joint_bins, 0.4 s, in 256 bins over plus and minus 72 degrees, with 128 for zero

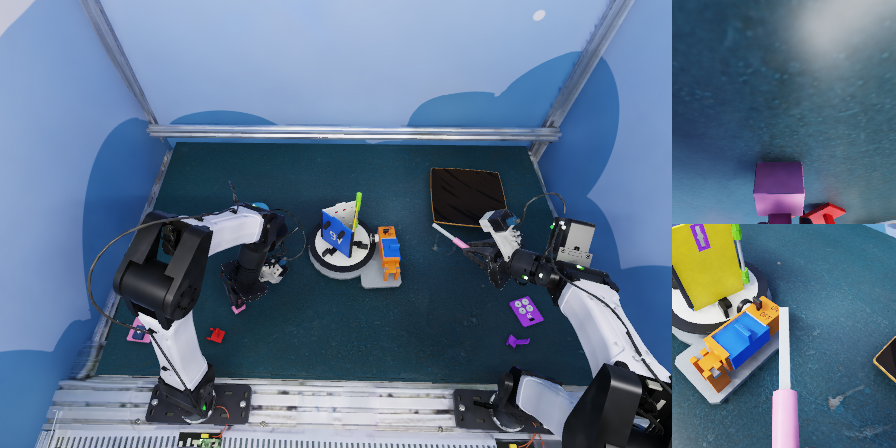R joints -14 64 36 -24 -52 -43, 286 -246 166, 58 65 -49, 74 -68 -3, 11. L joints -21 107 61 -69 -13 27, 214 265 36, -29 35 -89, -77 -63 0, 10. Camera -123 27 847, 57 2 -82, 2 -100 0

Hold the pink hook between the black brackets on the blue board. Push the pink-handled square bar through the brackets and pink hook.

128 128 128 128 128 128 0 128 128 128 128 128 128 0
